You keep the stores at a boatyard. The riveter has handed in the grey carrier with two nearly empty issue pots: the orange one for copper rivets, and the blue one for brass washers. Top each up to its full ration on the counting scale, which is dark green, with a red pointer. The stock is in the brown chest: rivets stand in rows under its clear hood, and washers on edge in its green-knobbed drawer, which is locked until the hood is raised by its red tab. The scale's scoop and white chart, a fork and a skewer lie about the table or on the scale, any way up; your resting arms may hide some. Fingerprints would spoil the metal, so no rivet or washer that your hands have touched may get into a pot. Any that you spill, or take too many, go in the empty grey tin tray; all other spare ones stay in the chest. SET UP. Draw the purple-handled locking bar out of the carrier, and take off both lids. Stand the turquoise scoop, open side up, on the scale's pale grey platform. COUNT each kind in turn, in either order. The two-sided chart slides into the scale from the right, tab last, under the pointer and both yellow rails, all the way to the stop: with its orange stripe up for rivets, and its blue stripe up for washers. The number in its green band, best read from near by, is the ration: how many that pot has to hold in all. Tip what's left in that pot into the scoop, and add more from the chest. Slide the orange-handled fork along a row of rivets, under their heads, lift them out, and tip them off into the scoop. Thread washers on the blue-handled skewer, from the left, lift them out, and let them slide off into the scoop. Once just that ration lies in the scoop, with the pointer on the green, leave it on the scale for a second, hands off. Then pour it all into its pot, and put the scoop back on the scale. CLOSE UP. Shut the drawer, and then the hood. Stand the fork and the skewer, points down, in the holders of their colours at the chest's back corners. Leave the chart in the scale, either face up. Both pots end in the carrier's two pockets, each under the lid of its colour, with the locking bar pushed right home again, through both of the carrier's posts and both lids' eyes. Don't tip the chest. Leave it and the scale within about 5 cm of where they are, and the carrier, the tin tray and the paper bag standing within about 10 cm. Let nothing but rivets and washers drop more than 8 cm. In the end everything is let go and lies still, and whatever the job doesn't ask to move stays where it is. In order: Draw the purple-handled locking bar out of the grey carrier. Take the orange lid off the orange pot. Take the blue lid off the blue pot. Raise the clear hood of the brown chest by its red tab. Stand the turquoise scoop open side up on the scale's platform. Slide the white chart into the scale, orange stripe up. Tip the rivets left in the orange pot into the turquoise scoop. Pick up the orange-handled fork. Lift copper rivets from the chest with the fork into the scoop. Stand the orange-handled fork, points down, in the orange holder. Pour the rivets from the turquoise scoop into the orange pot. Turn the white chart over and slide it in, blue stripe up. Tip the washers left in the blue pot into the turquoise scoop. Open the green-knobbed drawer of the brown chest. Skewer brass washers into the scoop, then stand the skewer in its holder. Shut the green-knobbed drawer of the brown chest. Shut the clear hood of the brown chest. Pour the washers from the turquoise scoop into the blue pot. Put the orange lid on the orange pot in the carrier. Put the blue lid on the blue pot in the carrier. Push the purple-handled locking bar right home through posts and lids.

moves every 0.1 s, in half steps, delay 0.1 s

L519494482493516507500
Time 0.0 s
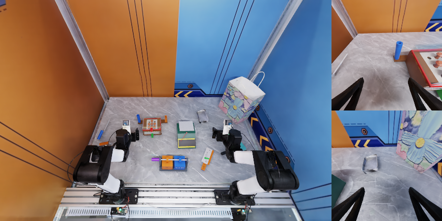C550 R591697377503540592600499497092 L439702377496541591600504502092

L538488464487532515500
L563480436477554527500
L580482419470570535500
L590502402457580539460
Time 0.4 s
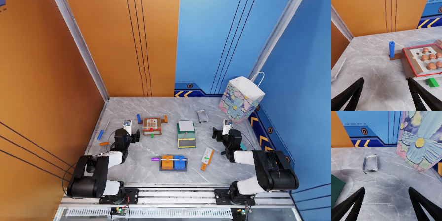C550 R591697377503540592600499497092 L445696370508545589598513484092

L593514396449584543460
L593512394448586543474
L588506388446586544495
L578498382446584546500
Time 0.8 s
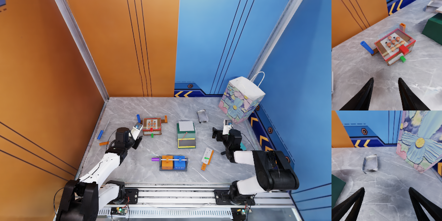C550 R591697377503540592600499497092 L457694359528562573582524448049

L572486379448584547500
L566482372448582547500
L559482370446580548500
L550490365443576550500
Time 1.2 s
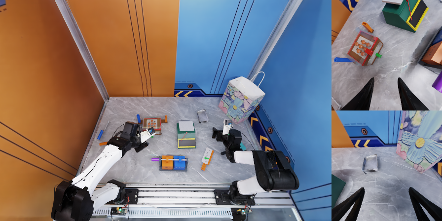C550 R591697377503540592600499497092 L473687343537584540541524412048

L540492365444572554500
L521496382451560549500
L506496399460548543500
L486498431473528530500
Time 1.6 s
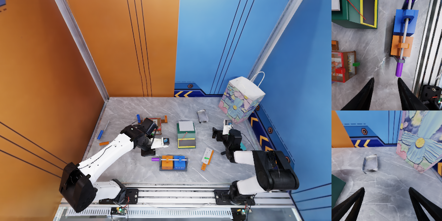C550 R591697377503540592600499497092 L482685329528596511506509401048

L481496457484514520500
L481496475490506512500
L487494486493502507500
L490492492495502505500
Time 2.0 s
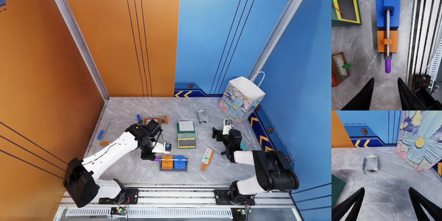C550 R591697377503540592600499497092 L481685323520598502498502400048

L493492493
L495494495
L495498495
L497500496
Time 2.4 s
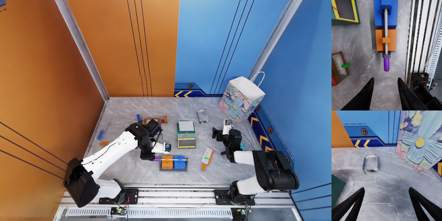C550 R591697377503540592600499497092 L480684322518598500497501400048

hold
hold
hold
hold
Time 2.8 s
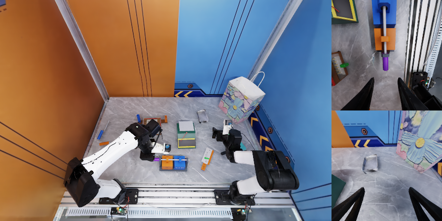C550 R591697377503540592600499497092 L480684322518598499497500400048

L505516503
L507532503
L509548502502498500500
L509560502
L511560502
L513556505
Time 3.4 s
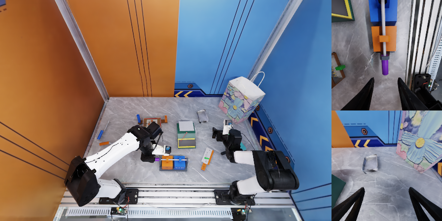C550 R591697377503540592600499497092 L481691322517599499496499400048

L513552505502494498500
L513550504502494498500
L509538502502494498500
L504524501
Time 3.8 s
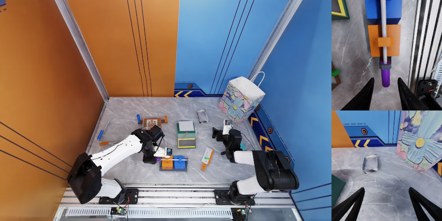C550 R591697377503540592600499497092 L482697322517599499496500400048

L502514502
L500512500
L499512496
L497512496
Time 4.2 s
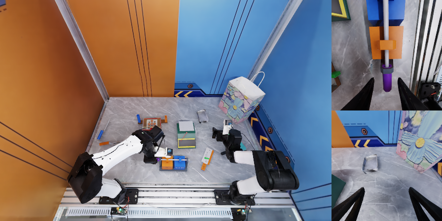C550 R591697377503540592600499497092 L483698323518598500496501400048

L497510496498496500460
L500506498500498500460
L500502498500500500472
L500502500500500500485
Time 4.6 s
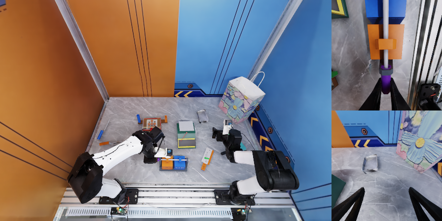C550 R591697377503540592600499497092 L482699322518598500498500400016

L500502500500500500485
L500502500500500500485
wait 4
L480500502
L460500502
L429500500
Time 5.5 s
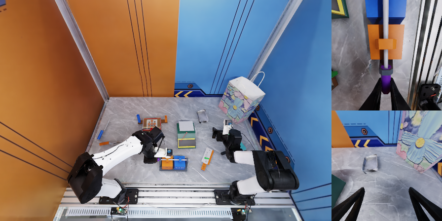C550 R591697377503540592600499497092 L482699322520598500498500400016

L405498503501500504490
L390498502501500506490
L390498502504504507490
L393496503504506507490
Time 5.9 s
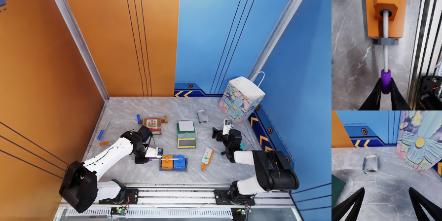C550 R591697377503540592600499497092 L469700322521598499501498400016

L393494505506508507490
L393494507506508507490
L393494507507510505490
L396492509507510505490
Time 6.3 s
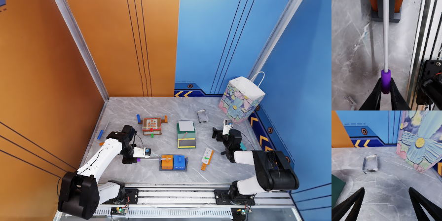C550 R591697377503540592600499497092 L453700322520598498503497400016

L396490509507510505490
L406500509507510507490
L416508511508508509490
L443542509507510507490
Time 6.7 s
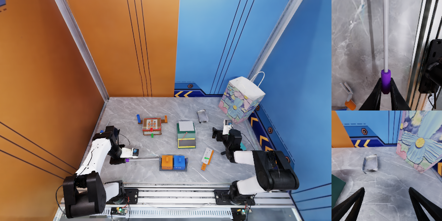C550 R591697377503540592600499497092 L435701323517598501505500400016

L469576496503514505490
L490584490500516502490
L494570501503512504490
L493546518509508502490
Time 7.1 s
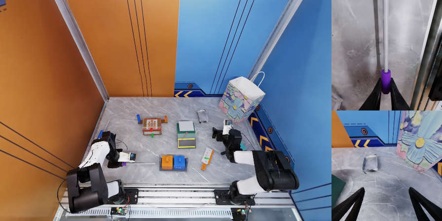C550 R591697377503540592600499497092 L432713320516599497501497400016

L494538520509506502490
L496522513506506501490
L498508509504506499490
L499498506
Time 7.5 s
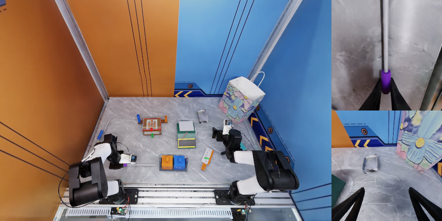C550 R591697377503540592600499497092 L432719321515599500500500400016

L499498506
L499498506
L499498506
L499498506
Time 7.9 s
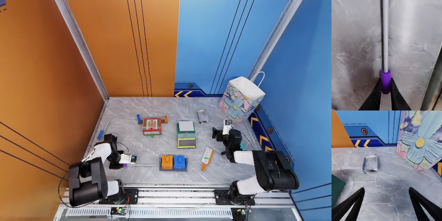C550 R591697377503540592600499497092 L432719322515599500499500400016

L499498506
L499498504502500500522
L499498504502500500522
L499498504502500500518
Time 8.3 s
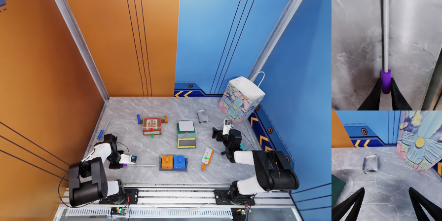C550 R591697377503540592600499497092 L431719323514599502498502400037

L502498498
L503498493
L503498493
L503498493
L503498493
L503498495
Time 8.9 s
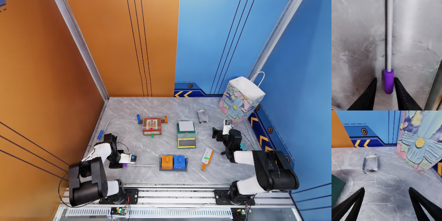C550 R591697377503540592600499497092 L431719323514599502498502400037

L503498495
L502498500
hold
hold
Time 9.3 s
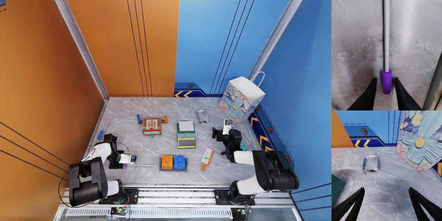C550 R591697377503540592600499497092 L432719322514599500498501400037

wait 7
L496474501
L492450502
L490434502
L495434495
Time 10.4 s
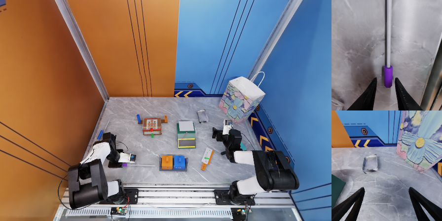C550 R591697377503540592600499497092 L430713324514599504499504400037

L515450485493502495500
L535464481491502494500
L570466484492502491500
L598462488496500489500
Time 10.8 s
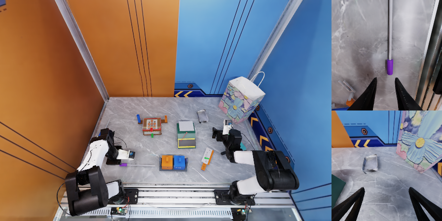C550 R591697377503540592600499497092 L433707324515599502496503400037

L623450492497494484513
L635444491494486483513
L644442494493482483507
L646444493491478484500
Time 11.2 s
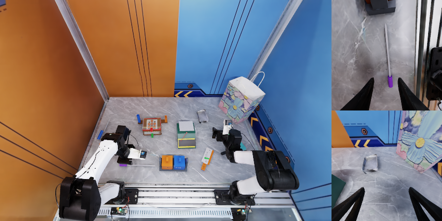C550 R591697377503540592600499497092 L456698323522597501488504401049

L646446497493476483500
L646450503491476484500
L640458508493478485500
L635462514495478487500
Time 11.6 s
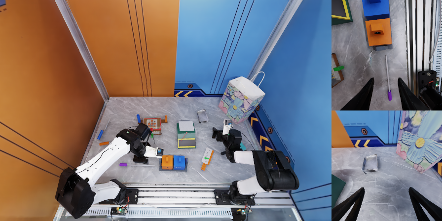C550 R591697377503540592600499497092 L477690320528596498489501401049

L611472514498480488500
L589478517500482490500
L555488518500484492500
L530494518503488493500
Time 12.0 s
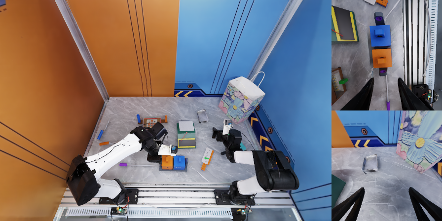C550 R591697377503540592600499497092 L493685320532595497494499400049

L518498517503492495500
L515498515503494495500
L515498515505496495500
L515498515505496495500
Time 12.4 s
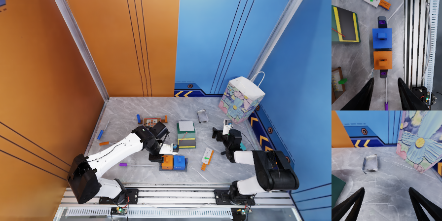C550 R591697377503540592600499497092 L494685320532595497496498400049

L513498514505498497500
L508500511
L505500505
L500498502
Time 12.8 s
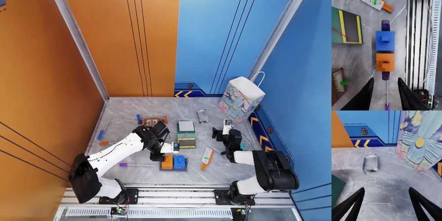C550 R591697377503540592600499497092 L496685322534594499498500400049

L498500500
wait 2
L505520503
L513540504
L519558502
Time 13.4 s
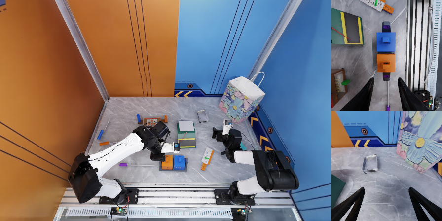C550 R591697377503540592600499497092 L497685322535594500498501400049

L518574498
L516572501
L517566503
L511546504
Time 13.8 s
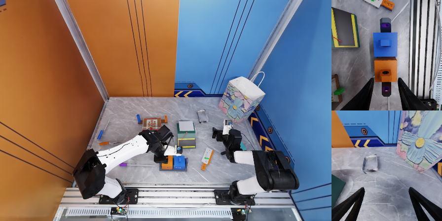C550 R591697377503540592600499497092 L500694322534594499497500400049

L504530501
L498516500
L495514497
L491516494
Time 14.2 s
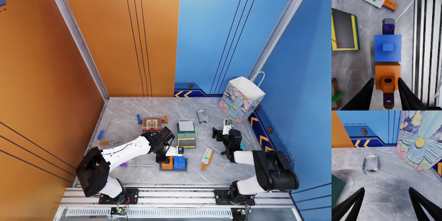C550 R591697377503540592600499497092 L502697323536593501497502400049

L490516492
L490516492496498503460
L493510495498500502460
L498504498500500500469
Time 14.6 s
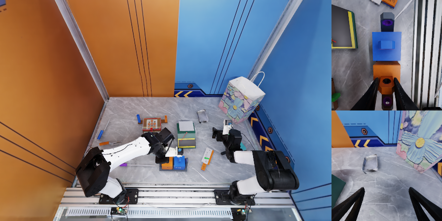C550 R591697377503540592600499497092 L501699323534594500498501400028

L498502498500500500476
L498502498500500500475
L498504498500500500475
hold
hold
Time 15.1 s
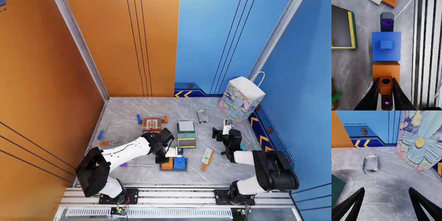C550 R591697377503540592600499497092 L501699323535594500498501400026

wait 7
L498480500
L498456500
L496428519499500504490
L495402538499500506490
L505424575498512511490
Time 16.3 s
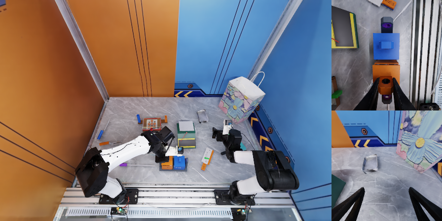C550 R591697377503540592600499497092 L502691325534594501499501400026

L505468597495522517490
L502538604493516514490
L500576600493504506490
L508594580499498494490
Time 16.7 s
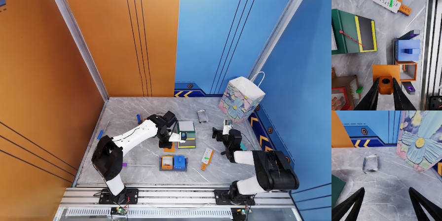C550 R591697377503540592600499497092 L503694342527596497497498400026

L531596573505496483490
L539582549508500480490
L535566532507502482490
L527542523505502485490
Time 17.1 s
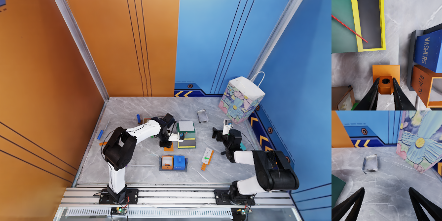C550 R591697377503540592600499497092 L504709349528596498499498400026

L522530518504502487490
L517518513502502489490
L512510508500502492490
L509502504498502492490
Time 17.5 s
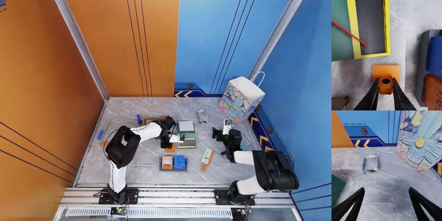C550 R591697377503540592600499497092 L506714351532595501499501400026

L506502501497502495490
L504502499497502495490
L504502499495502495490
hold
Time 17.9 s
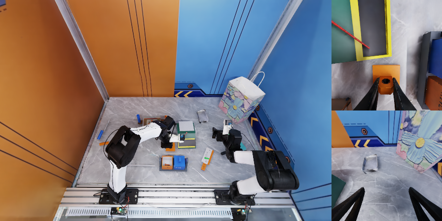C550 R591697377503540592600499497092 L507714351533594501499502400026

hold
L502500500498502500522
L502500500500502500522
L502500500500502500519
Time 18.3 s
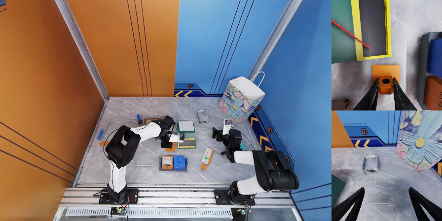C550 R591697377503540592600499497092 L507715351534594499499500400046

L502494502
L502490502
L502492502
L502492502
L502492502
L503492504
L502492502
L502492502
